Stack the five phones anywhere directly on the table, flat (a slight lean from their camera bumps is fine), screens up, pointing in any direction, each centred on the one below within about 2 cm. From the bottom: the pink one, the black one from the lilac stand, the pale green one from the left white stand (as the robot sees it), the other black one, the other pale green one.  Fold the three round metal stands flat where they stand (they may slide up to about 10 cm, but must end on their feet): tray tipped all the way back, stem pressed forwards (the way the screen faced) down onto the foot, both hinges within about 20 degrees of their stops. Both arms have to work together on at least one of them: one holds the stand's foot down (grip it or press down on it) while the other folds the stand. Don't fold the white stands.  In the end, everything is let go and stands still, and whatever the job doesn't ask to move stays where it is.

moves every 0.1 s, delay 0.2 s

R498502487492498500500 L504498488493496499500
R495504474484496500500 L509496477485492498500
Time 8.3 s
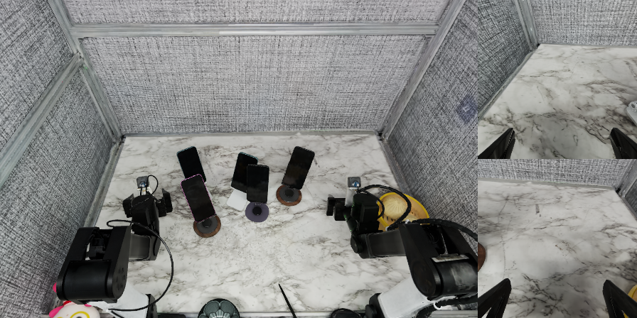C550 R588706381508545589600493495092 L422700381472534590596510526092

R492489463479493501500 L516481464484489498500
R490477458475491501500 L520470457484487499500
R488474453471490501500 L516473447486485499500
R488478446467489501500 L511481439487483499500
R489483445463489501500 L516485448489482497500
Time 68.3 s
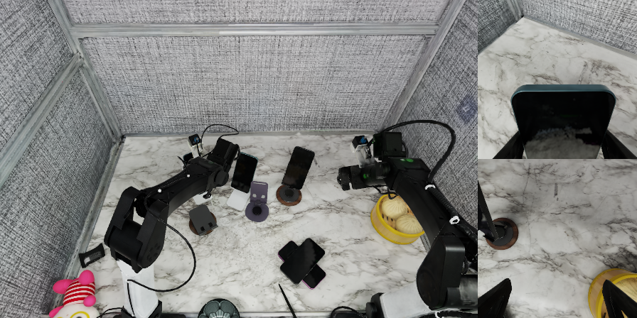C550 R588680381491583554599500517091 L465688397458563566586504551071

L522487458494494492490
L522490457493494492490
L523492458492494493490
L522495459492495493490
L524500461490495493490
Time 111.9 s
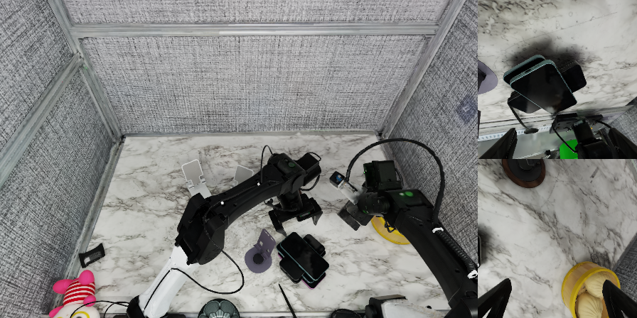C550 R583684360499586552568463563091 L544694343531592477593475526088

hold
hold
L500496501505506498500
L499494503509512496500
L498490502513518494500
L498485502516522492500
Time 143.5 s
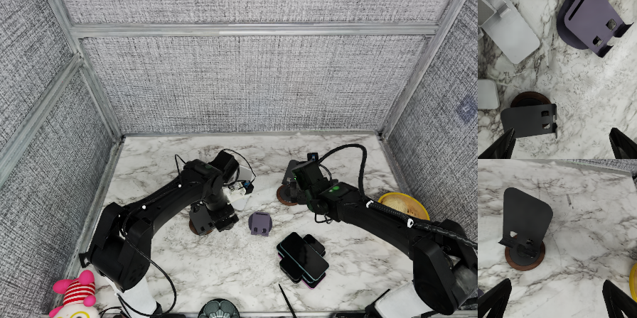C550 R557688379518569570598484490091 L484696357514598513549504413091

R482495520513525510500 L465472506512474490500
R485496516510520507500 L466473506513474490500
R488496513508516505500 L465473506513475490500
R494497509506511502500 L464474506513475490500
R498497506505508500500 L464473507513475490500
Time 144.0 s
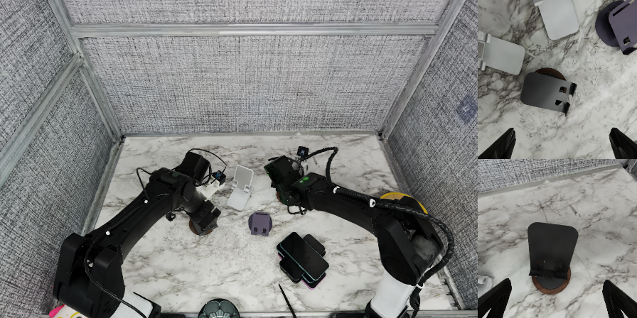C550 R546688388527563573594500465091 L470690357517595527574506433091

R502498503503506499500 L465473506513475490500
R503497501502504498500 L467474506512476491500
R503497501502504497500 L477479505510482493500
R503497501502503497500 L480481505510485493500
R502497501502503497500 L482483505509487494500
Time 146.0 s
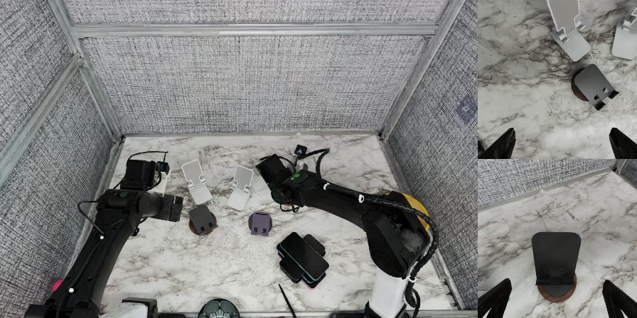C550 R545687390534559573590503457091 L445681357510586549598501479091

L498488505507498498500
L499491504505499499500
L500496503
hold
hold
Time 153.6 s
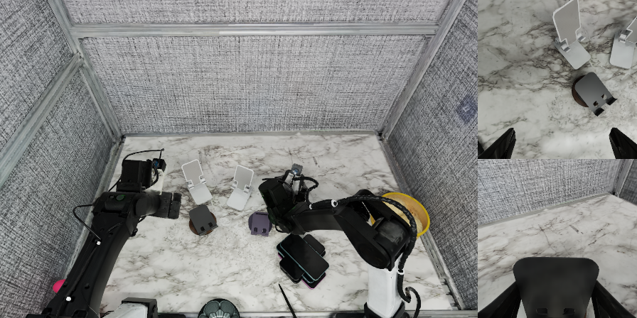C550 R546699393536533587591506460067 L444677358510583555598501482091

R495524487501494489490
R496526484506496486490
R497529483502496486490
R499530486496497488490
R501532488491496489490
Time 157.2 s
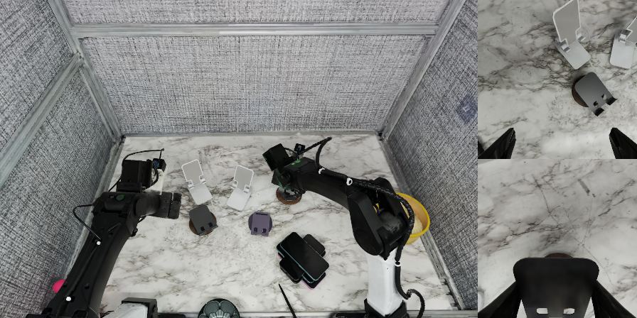C550 R546702397523580555592500462067 L444677358510583555598500482091

R504542457455498505490
R503541461457498505490
R503540464460498505490
R502543465466497502490
R502545465472497500490
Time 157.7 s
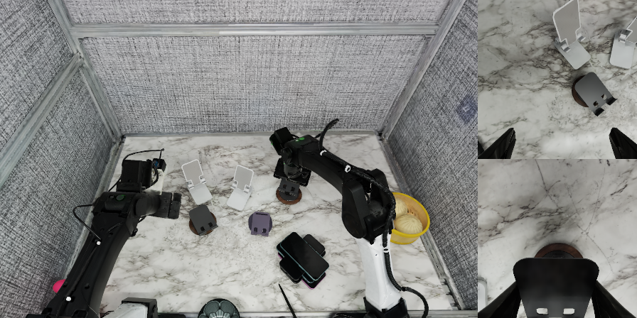C550 R546705398512595529592500461067 L444677358510583555598500482091

R501545465477497498490
R502545466480498496490
R501546465480498496490
R501547465481498495490
R501549464480498496490
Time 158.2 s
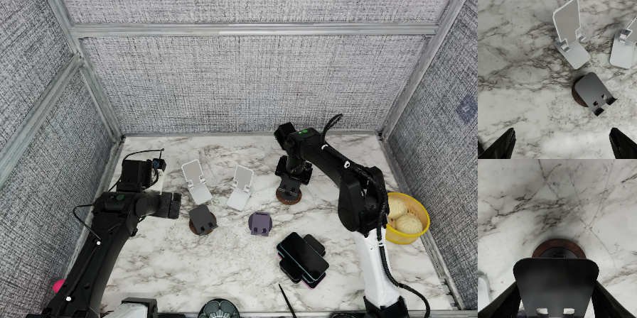C550 R546706398506598519592502461067 L444677358510583555598500482091

R501551464480498496490
R501550466481498496490
R501550467482498495490
R502552468482498495490
R503553469482498495490
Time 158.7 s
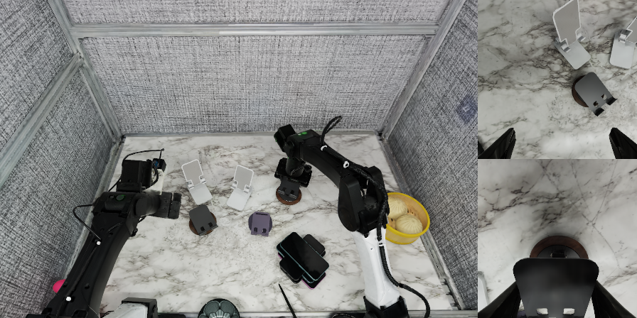C550 R546709396505599516592502461067 L444677358510583555598500482091

R503550471483498495490
R504548472484498494490
R506545473485498493490
R507543473485499493490
R508544473485499493490
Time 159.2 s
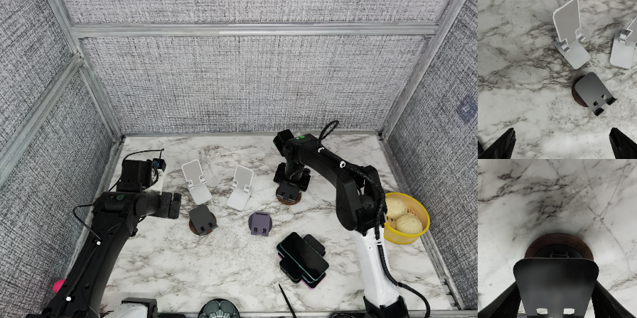C550 R545714395503599512592502461067 L444677358510583555598500482091

R508543473485499493490
R508540473485499493490
R508539473485499493490
R508539473485499493490
R508539473485499493490
R508539473485499493490
R508539473485499493490
R508539473485499493490
R508539473485499493490
R506529480489499494490
R504518487493499496490
R502509493496500498490
R500499500500500500490
R499499499499500500525
R498498497499499499525
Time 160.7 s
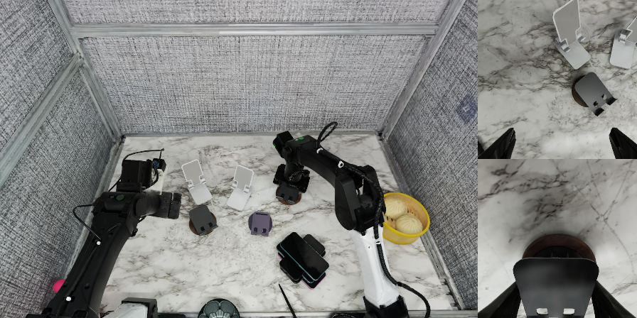C550 R545716394503599511592502461067 L444677358510583555598500482091

R498498496498499499517
R498497496
R499489493497499499500
R500481491497499498500
R502465492500496498500
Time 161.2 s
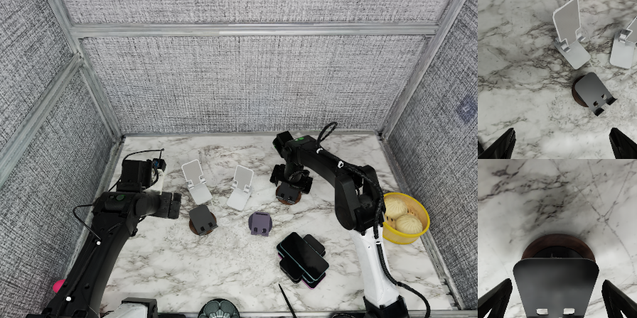C550 R545716395503599511592502461090 L444677358510583555598500482091

R504454493504493499500
R514446486510488498500
R523437481517484499500
R530441475518483498500
R530448480519483498500
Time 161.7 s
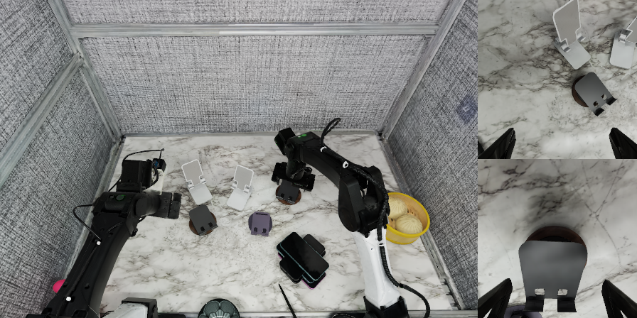C550 R545711393503599512594501466090 L444677358510583555598500482091

R526461485517484498500
R525470481514484497500
R525472478513484497500
R526469477513485497500
R526467476514484498500
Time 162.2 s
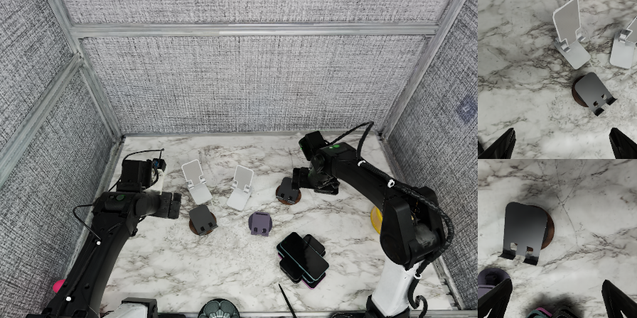C550 R559695380500596529599504487090 L444677358510583555598500482091

R524467476514484499500
R522470474512484499500
R520472475512484499500
R518475476511485500500
R515479478510487500500
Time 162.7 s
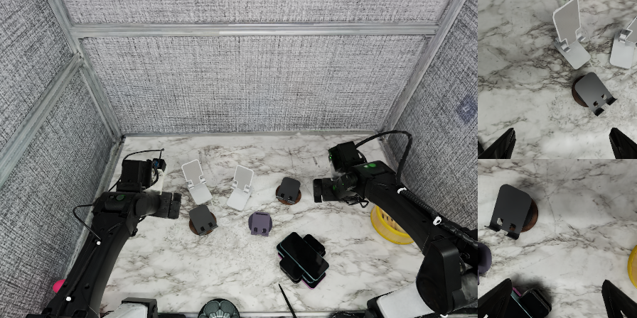C550 R571687369498591541600501503090 L444677358510583555598500482091

R510482483508489500500
R506484487507491501500
R505487490506493501500
R505488490505495501500
R503488491505496501500
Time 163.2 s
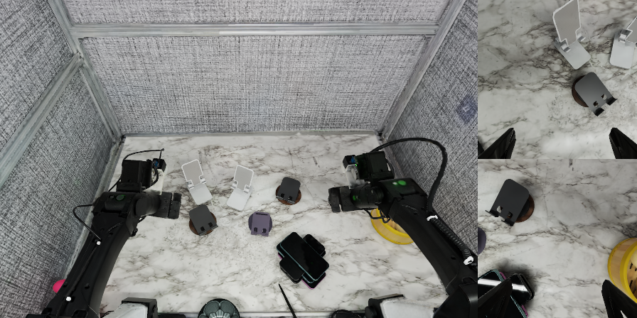C550 R577681362494587549599499513090 L444677358510583555598500482091

R502488492504496502500
R502490491504497502500
R503491491503497502500
R503491491503498502500
R501491493503498502500
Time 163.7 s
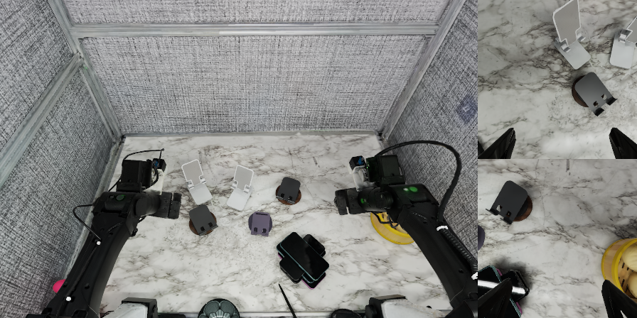C550 R581679360493585552599499516090 L444677358510583555598500482091

R498493493502498502500
R496495494
R496495494
R497495495
R497495495
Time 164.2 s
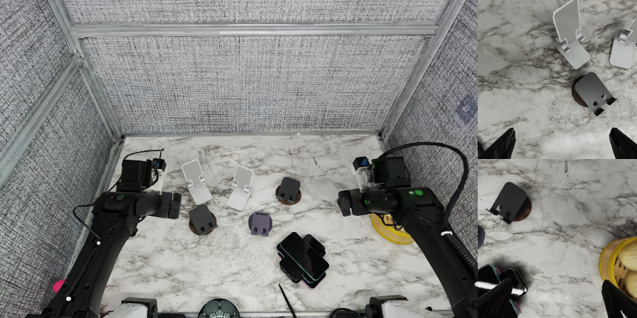C550 R582678359492584554599499516090 L444677358510583555598500482091

R497496495
R498498497
R499500498
hold
hold
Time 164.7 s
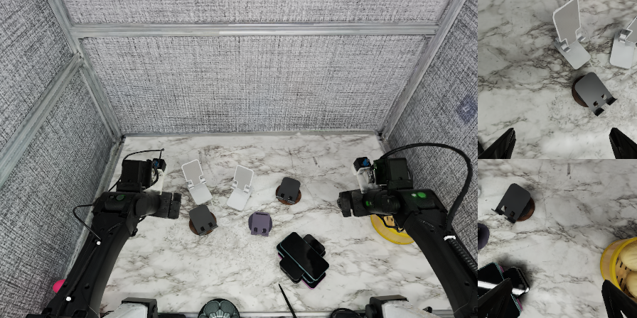C550 R582677358490583555599500517090 L444677358510583555598500482091

hold
hold
hold
hold
hold
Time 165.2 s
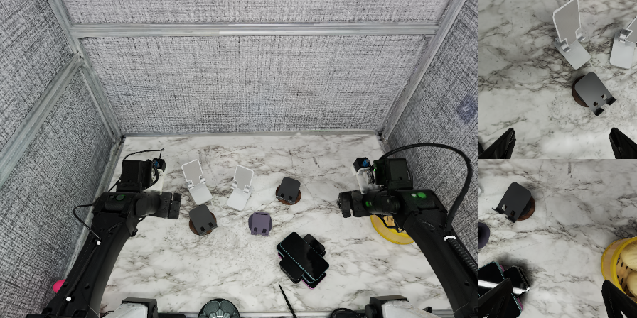C550 R581677358490583554598500517090 L444677358510583555598500482091

hold
hold
hold
hold
hold
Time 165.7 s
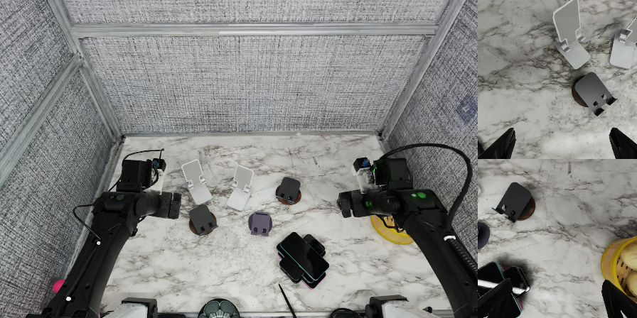C550 R581677358490583554598500517090 L444677358510583555598500482091

hold
hold
hold
hold
hold
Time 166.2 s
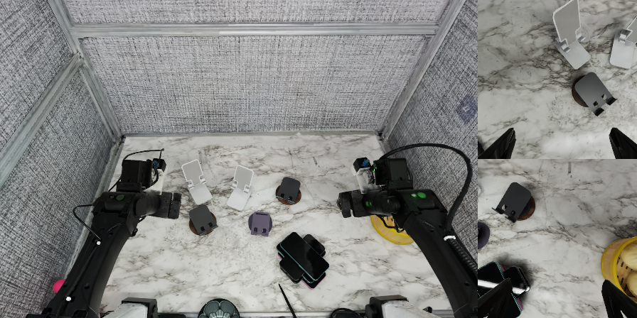C550 R581677358490583554598500517090 L444677358510583555598500482091

done
